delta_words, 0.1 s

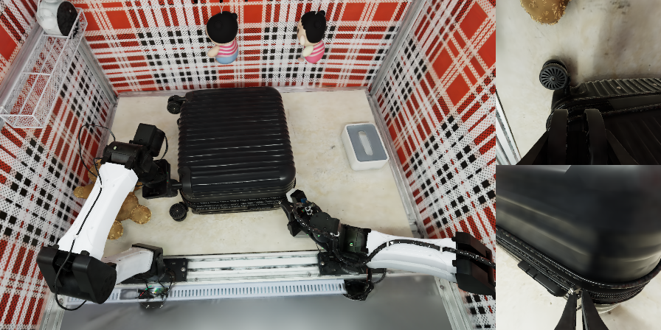R 109 822 337, -60 34 73, 77 1 64, 8. L -246 747 362, 7 98 17, -12 -16 98, 45. Camera 930, 0 86 50, 100 1 0

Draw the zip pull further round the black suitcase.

R left 1 up 6 away 7 cw 11 tipleft 4 close 8 L tipaway 0 close 45
